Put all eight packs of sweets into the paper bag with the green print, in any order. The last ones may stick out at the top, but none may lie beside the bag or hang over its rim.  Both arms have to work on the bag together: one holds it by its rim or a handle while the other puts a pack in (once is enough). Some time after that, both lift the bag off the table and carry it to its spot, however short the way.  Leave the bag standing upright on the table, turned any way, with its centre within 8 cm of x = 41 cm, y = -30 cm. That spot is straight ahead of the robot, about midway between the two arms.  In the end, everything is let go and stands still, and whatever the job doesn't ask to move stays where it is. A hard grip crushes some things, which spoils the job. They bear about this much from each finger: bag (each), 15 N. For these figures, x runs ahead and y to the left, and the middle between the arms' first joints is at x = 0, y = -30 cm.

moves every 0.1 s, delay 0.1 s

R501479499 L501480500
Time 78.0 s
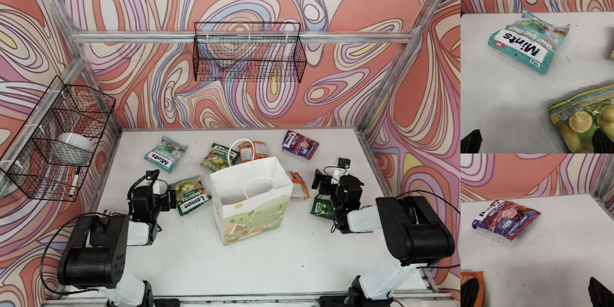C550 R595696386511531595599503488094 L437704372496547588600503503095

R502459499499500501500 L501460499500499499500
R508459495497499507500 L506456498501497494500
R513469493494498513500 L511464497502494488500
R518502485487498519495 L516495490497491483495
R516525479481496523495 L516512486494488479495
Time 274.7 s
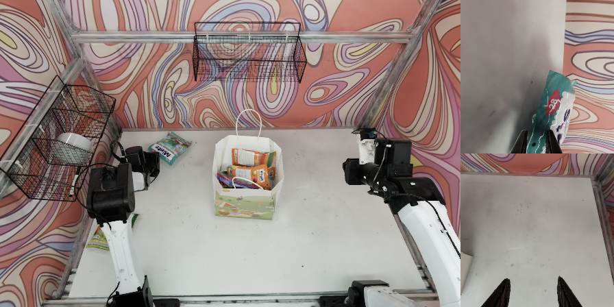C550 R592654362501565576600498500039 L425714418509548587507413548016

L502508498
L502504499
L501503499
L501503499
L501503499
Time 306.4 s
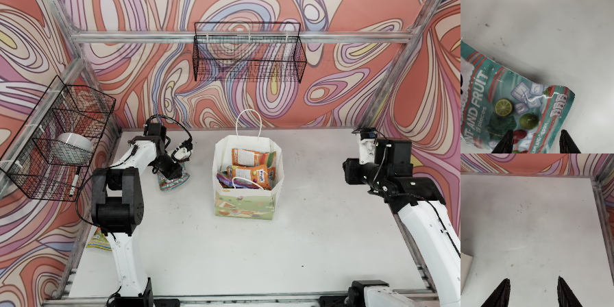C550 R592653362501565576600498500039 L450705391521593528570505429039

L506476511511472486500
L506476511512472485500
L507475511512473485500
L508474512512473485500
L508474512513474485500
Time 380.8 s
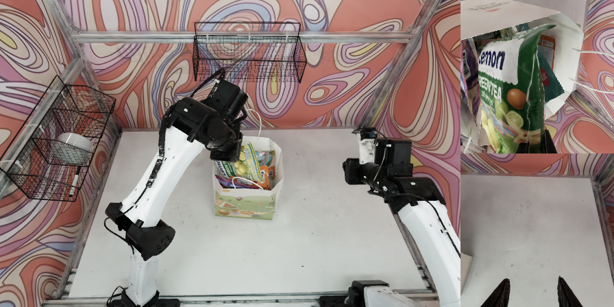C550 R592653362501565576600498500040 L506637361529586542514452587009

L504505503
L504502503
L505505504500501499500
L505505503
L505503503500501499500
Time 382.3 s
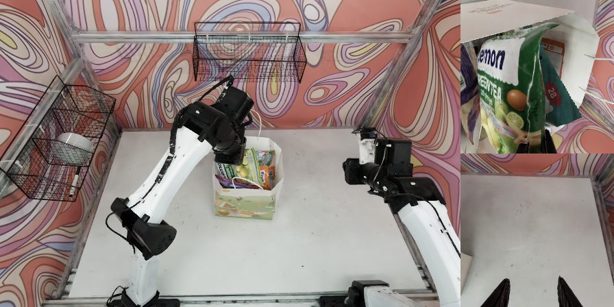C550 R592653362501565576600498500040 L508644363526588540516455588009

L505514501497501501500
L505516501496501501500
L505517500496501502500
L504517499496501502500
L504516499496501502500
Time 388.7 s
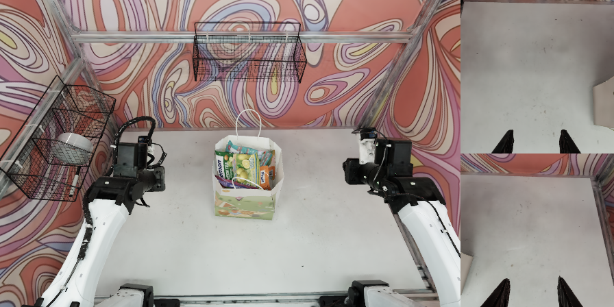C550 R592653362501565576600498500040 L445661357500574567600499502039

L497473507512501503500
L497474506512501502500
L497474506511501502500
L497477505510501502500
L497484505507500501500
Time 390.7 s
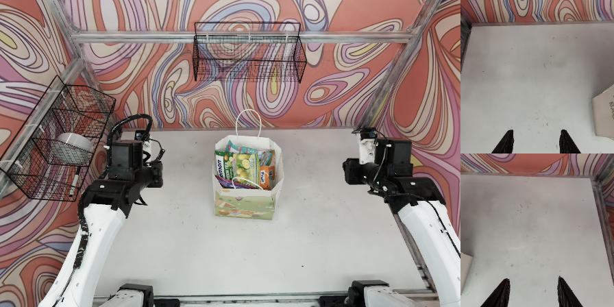C550 R592653362501565576600498500040 L445654359500566575600501499039

hold
hold
hold
hold
hold
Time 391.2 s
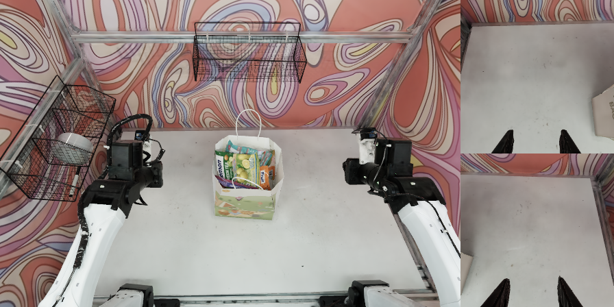C550 R592653362501565576600498500040 L445654359500566575600501499039

done
